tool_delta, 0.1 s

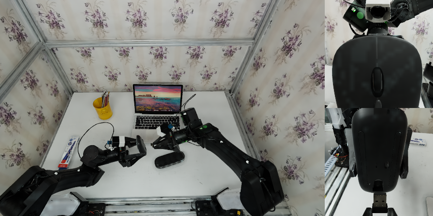R -19 651 338, -92 34 -18, -19 1 98, 13. L -82 649 324, 97 -16 20, 20 -2 -98, 56. Camera 876, 1 77 64, 100 -1 0

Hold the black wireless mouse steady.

R492499504501508502487 L499500500500499500489
